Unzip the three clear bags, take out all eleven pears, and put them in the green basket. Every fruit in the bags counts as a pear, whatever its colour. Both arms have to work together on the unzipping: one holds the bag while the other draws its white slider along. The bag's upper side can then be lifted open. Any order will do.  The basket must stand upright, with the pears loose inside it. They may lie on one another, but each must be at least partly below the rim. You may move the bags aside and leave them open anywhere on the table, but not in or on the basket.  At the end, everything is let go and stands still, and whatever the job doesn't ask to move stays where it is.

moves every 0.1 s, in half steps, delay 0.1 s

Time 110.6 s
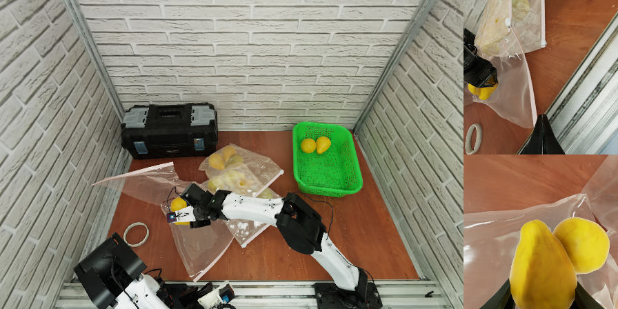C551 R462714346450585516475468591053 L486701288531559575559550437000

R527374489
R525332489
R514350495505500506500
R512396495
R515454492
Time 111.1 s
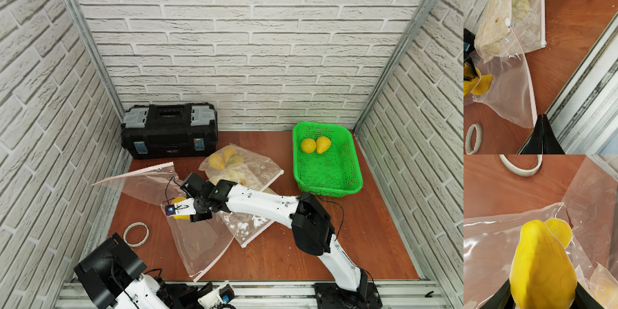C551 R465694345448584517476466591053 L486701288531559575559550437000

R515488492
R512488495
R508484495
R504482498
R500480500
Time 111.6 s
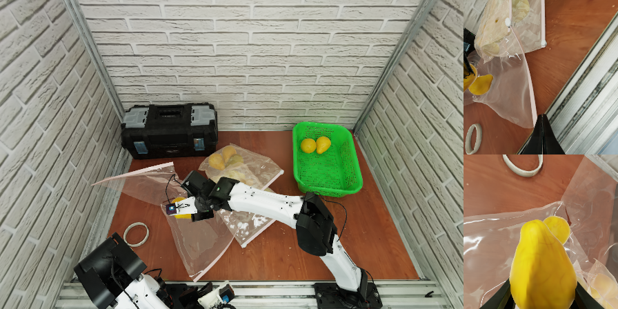C551 R467695344451586516475469592053 L486701288531559575559550437000

R498478502
R496478504
R496480504
R496484502
R496492502
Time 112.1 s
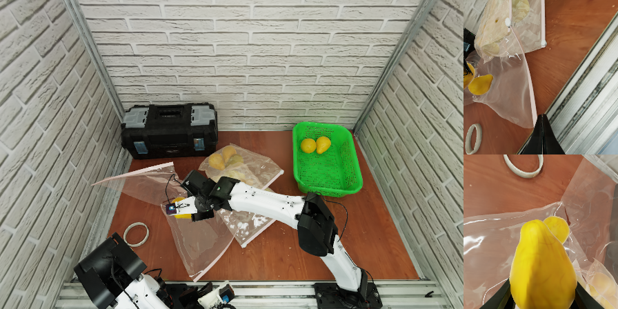C551 R467693344451586516475469592053 L486701288531559575559550437000

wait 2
R500506500
R500506500
R500506500
R500506500
R500504500
R500504500
R500504500
R500504500
R523468510500508500500
R546432521502514500500
R578412536502520498500
R599400546504524500500
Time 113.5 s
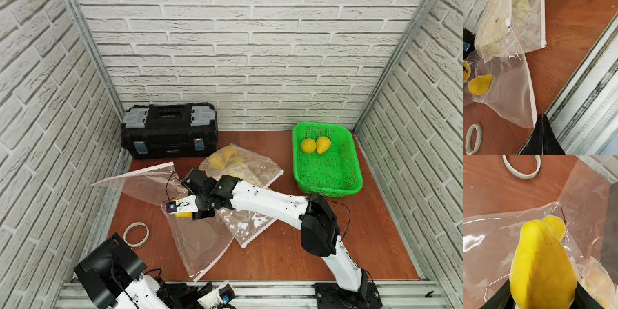C551 R470687345451585518477467592053 L486701288531559575559550437000

R608424553504528500500
R609462547502526496500
R602500536497524490500
R596520534495520488500
R594520536495520490500
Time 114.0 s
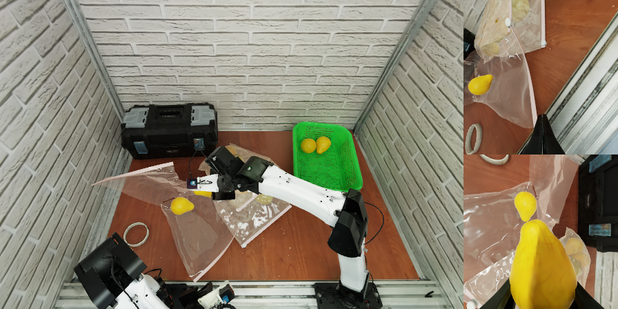C551 R488675355454584529491463593053 L486701288531559575559550437000

R592514535497518494500
R592504539502518498500
R589500541504516500500
R583498542504516500500
R581500544504514500500
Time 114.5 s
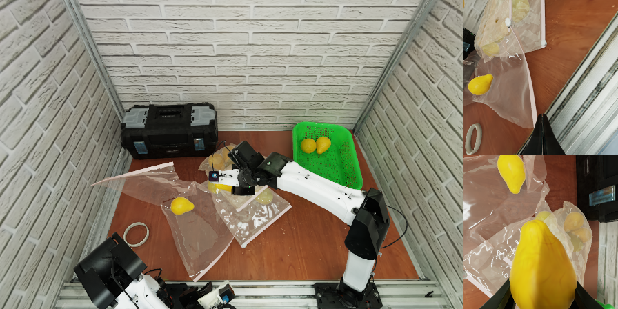C551 R506676362460585533502464593053 L486701288531559575559550437000

R583504542504514500500
R584506537504514498500
R582504538504514498500
R581502540504512500500
R583504540504512500500
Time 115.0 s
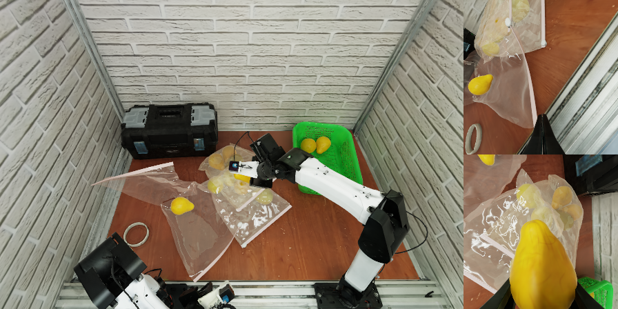C551 R522675370465585540511462592053 L486701288531559575559550437000

R584506537502512500500
R580504536502512500500
R576504534502510500500
R578506532502510500500
R578506532502510500500
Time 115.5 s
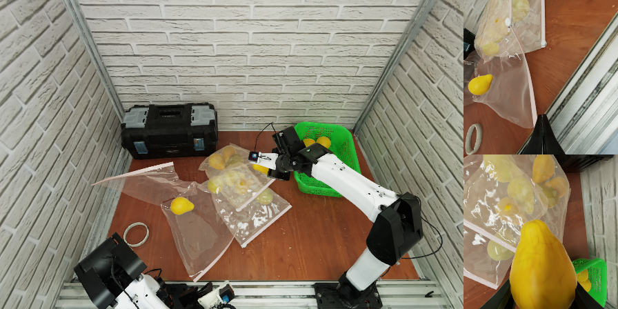C551 R538675377471584545520460589053 L486701288531559575559550437000

R578506532502510502500
R578504534502510502500
R578506534502510502500
R576506532500510502500
R576506532500510502500
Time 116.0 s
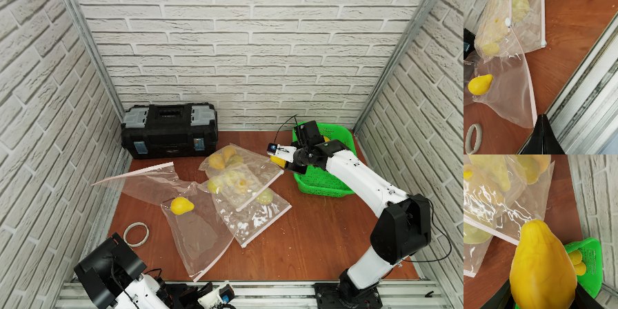C551 R557675386477584550530457585053 L486701288531559575559550437000

R576508532500510502500
R574508535502510502500
R574508539502508502500
R573508543502508502500
R573510545500510502500
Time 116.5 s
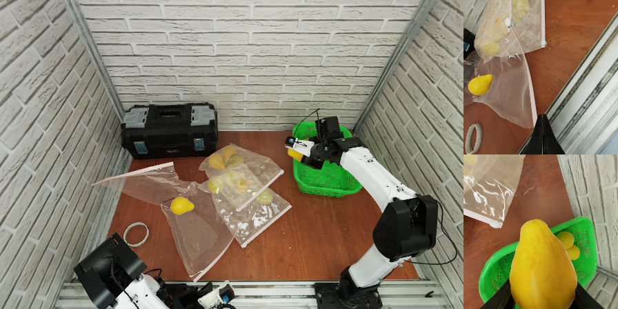C551 R574675391483583553538456581053 L486701288531559575559550437000

R573510549500510500500
R573510547500510502500
R575512544500510502500
R577514544500510502500
R577514546500510502500
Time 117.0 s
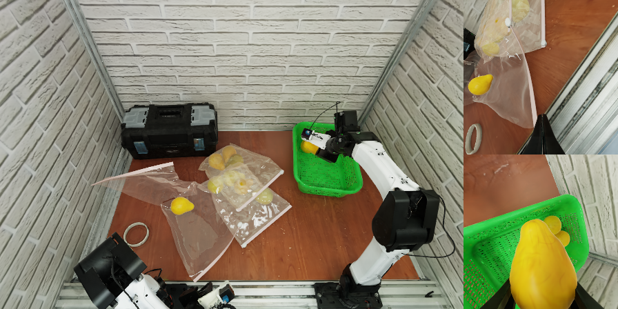C551 R590674399489582556546454576053 L486701288531559575559550437000

R575514546502510502500
R575518546502510502500
R575522546502512502500
R573526549502512502500
R563546548500508502500
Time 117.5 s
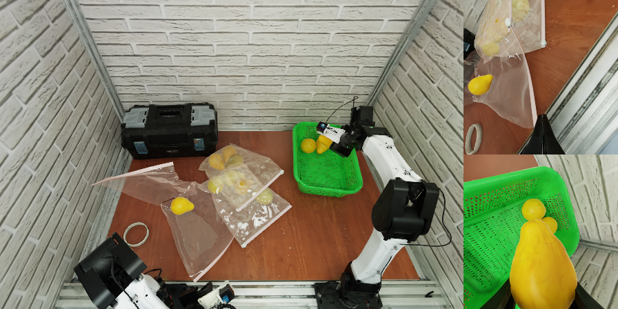C551 R606675407496581559552452570053 L486701288531559575559550437000

R553566547500506502500
R543578546
R528590541
R516596539
R507602533
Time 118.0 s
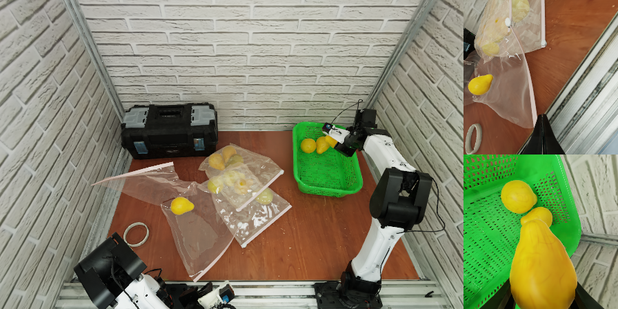C551 R614686414499581559554451568053 L486701288531559575559550437000

R504584522
R502580518
R502572516
R502572516
R501572510
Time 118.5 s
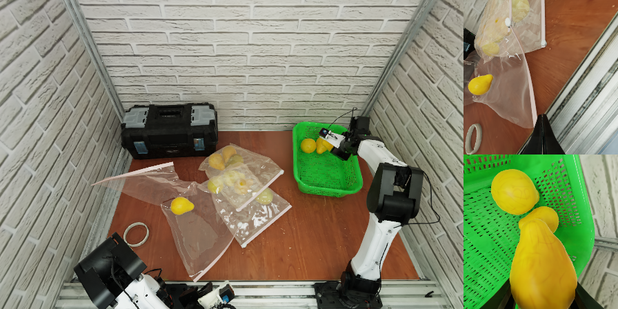C551 R614696418499580560554450568053 L486701288531559575559550437000

R500570504496500504500
R500562500496500504500
R500558500496500504500
R500554500494500505500
R500554498494500505500
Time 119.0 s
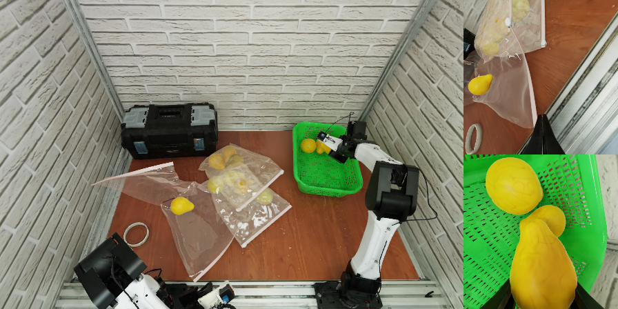C551 R614701419499579561554449567053 L486701288531559575559550437000

R501556494494500505500
R501558494494500505500
R501562494492500505500
R499556494492500505500
R501550494492500505500
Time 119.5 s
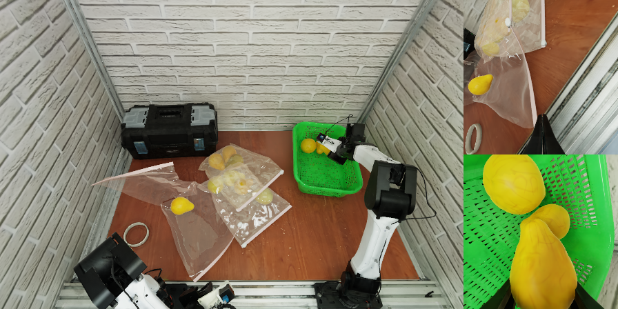C551 R615704419499579561554449567053 L486701288531559575559550437000

R501544492494500505500
R501542492494500505500
R499544492492500505500
R499542492492500505500
R497536494494500505500
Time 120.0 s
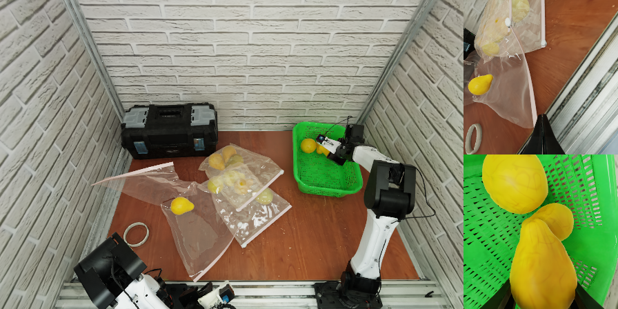C551 R614707419498580560554450568053 L486701288531559575559550437000

R497524494496500504500
R500508498
hold
R502496502
hold
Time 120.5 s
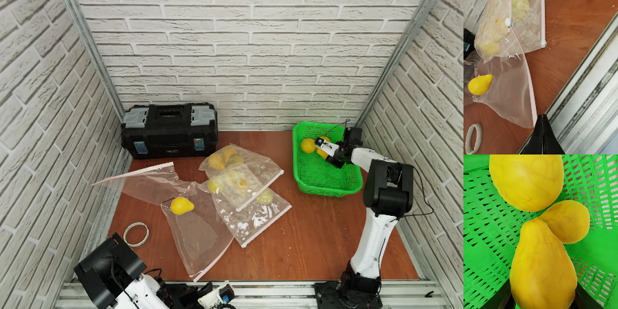C551 R614710418497581559554452569053 L486701288531559575559550437000

hold
hold
R502498500500500500515
R502498500500500500515
R502498500500500500510
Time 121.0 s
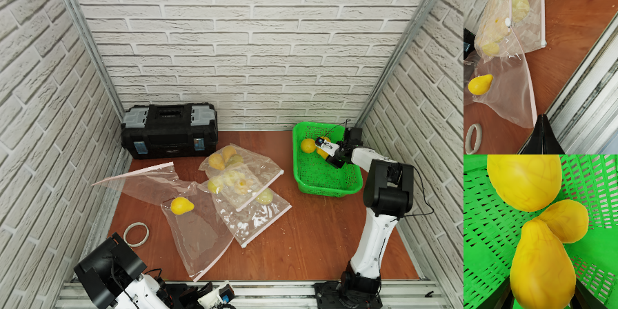C551 R614710418497581559555452568067 L486701288531559575559550437000

hold
hold
hold
R498454484
R497408468
R495362452
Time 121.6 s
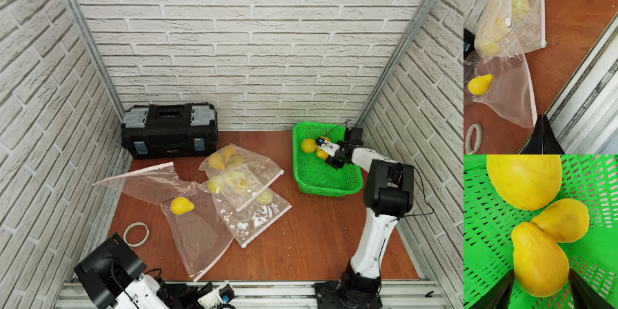C551 R614709417496582557555454569068 L486701288531559575559550437000

R495324448
R496362462
R486388459
R475418448494498501500
R449438439492496501505
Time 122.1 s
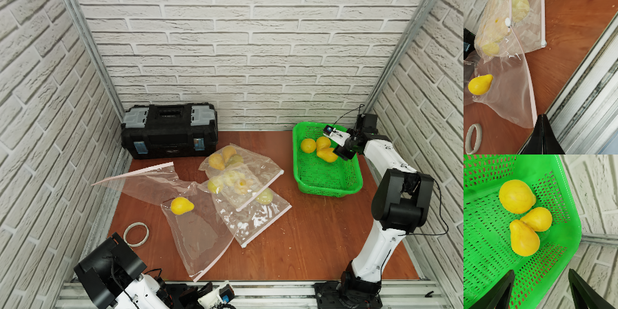C551 R613686411497580560555451568068 L486701288531559575559550437000

R435436440500496502505
R422442444506494501500
R418466442504494502500
R422484448504498500500
R423490454506498499500
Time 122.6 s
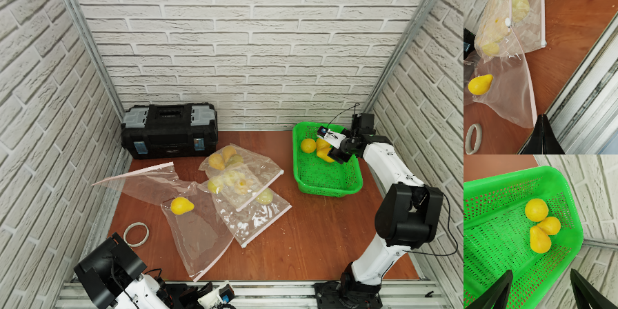C551 R599678400491579560553452570072 L486701288531559575559550437000

R423486460510500499500
R426476463514500499500
R428472467516500498500
R428472467516500500500
R428474465514502501500
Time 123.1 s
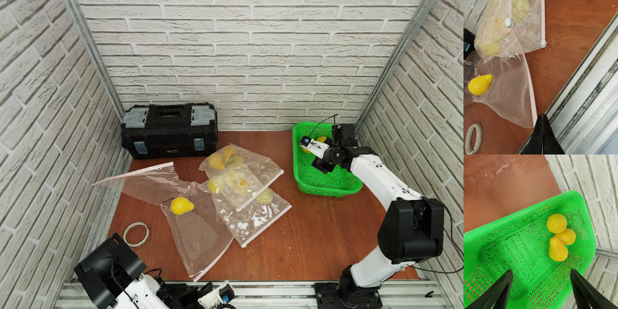C551 R581679392487578561549451572072 L486701288531559575559550437000

R428476465514502501500
R428476465514502501500
R430478465514504501500
R434478467514504501500
R432478467514504501500
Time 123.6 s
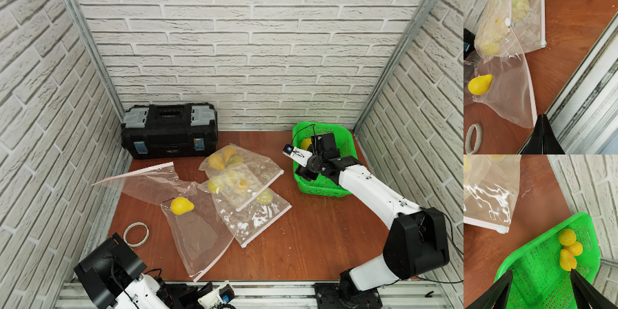C551 R564679384483576563546449573072 L486701288531559575559550437000

R434478467516504502500
R434478467516504502500
R434478467516504502500
R432476467516504502500
R434474469516504502500
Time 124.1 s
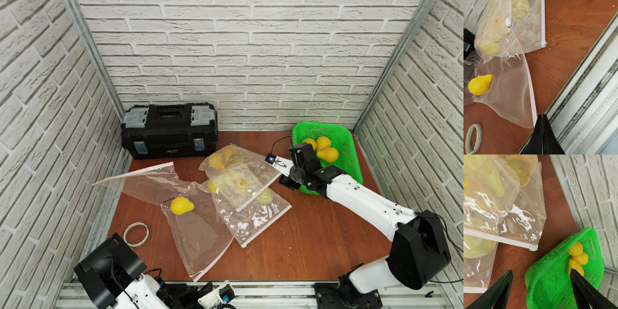C551 R548679376480573565543447573072 L486701288531559575559550437000

R434476467516506502500
R436478468515506505500
R434480469515506505500
R435484471514506503500
R431486473514506503500
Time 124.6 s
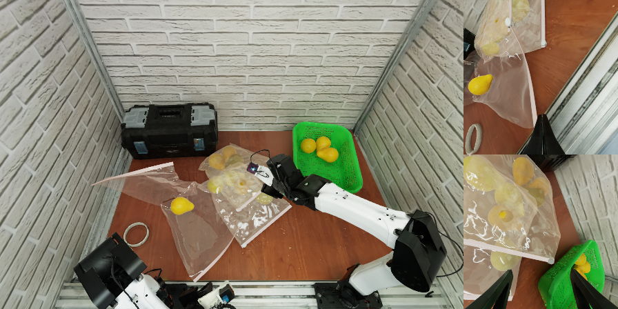C551 R532678367476569568542444572072 L486701288531559575559550437000

R429484475514506503500
R427474479517506506500
R423468480517506508500
R423468480517504508500
R423470478517504506500
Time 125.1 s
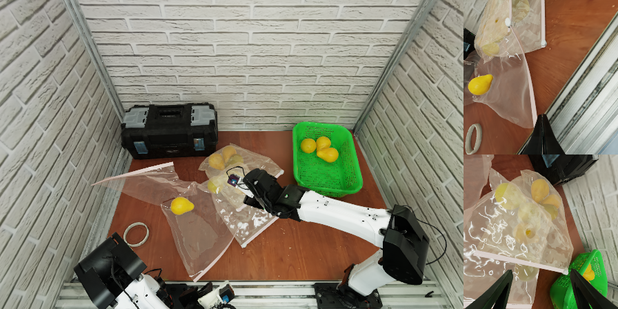C551 R517680360473567569539442572072 L486701288531559575559550437000

R423472476517504506500
R425472476517504506500
R425474474517504506500
R425474474515504507500
R423476474515504507500
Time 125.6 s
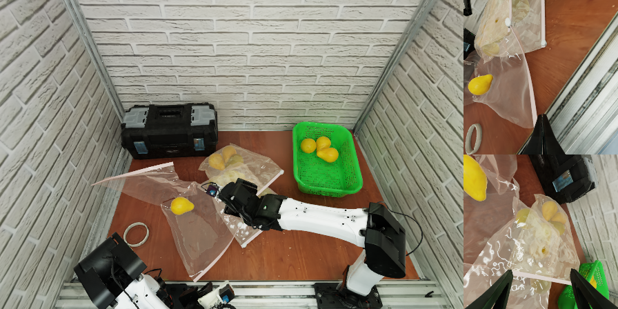C551 R499679352469563571537439570072 L486701288531559575559550437000

R423482474515504507500
R425490474515504505500
R427494475517502504500
R427500477517502504500
R426504482515502507500
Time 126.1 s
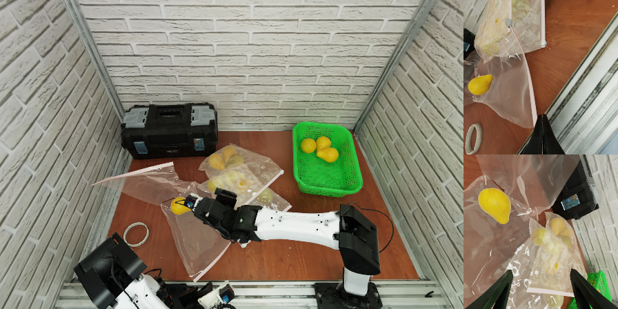C551 R483682345465559573535437569072 L486701288531559575559550437000

R424504484515504508500
R426516488515504508500
R431526491515502508500
R435532495515502508500
R444532500515502508500
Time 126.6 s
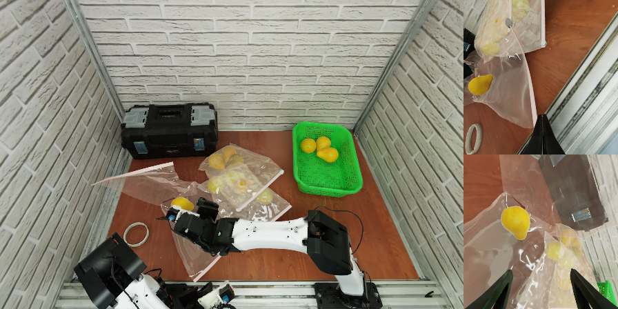C551 R470690341463557574534435568072 L486701288531559575559550437000

R450522503515502508500
R456512503513502509500
R466496504513502509500
R470492503513502507500
R474492501513502507500
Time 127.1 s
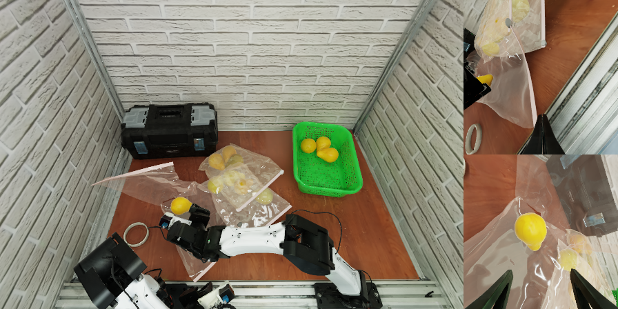C551 R463700341461554574535434566072 L486701288531559575559550437000

R476496500511502505500
R480498500510502503500
R480498500510502503500
R480496500510502503500
R480496500510502503500
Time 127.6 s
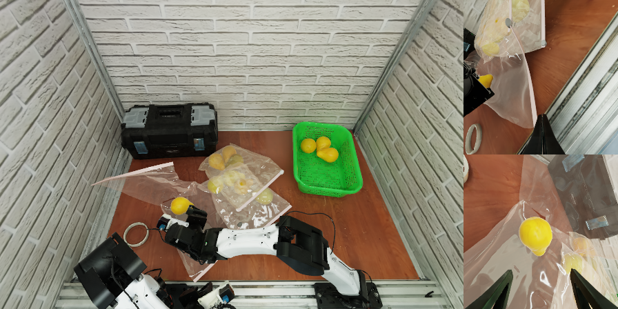C551 R460703342460553575535433566072 L486701288531559575559550437000

R482496500510502503500
R486490499510502503500
R490486499510502503500
R492482499508504503500
R492482499508504501500
